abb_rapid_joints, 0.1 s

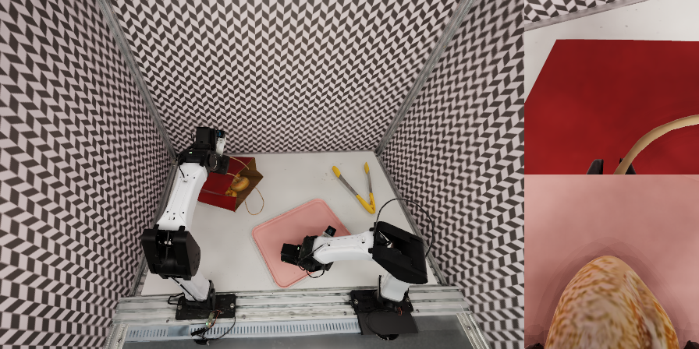R joints 68 104 53 -53 38 112, 184 -123 26, 49 -41 -77, -64 -77 1, 81. L joints -6 94 95 -51 2 9, 438 259 263, 63 -9 -77, -23 -97 -8, 8. Camera -112 116 881, 62 -2 -78, -3 -100 0
T_ROB_R: MoveAbsJ [68.2,104.4,53.5,-52.7,37.8,112.0], vmax, fine, tool0;
T_ROB_R: g_MoveTo 81.0;
T_ROB_L: MoveAbsJ [-5.7,94.4,95.3,-51.1,1.7,9.0], vmax, fine, tool0;
T_ROB_L: g_MoveTo 7.9;

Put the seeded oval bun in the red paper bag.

T_ROB_R: MoveAbsJ [67.8,104.5,53.6,-52.4,38.0,111.3], vmax, fine, tool0;
T_ROB_R: g_MoveTo 74.2;
T_ROB_L: g_MoveTo 7.4;
